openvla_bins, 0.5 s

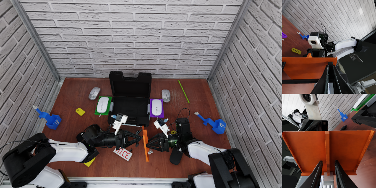R 37 240 759, -99 14 1, 0 -5 100, 31. L -15 195 698, 100 -6 -4, -4 2 -100, 11. Camera 881, 2 -63 -77

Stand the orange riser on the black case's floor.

128 128 128 127 128 128 84 128 128 128 128 128 128 0
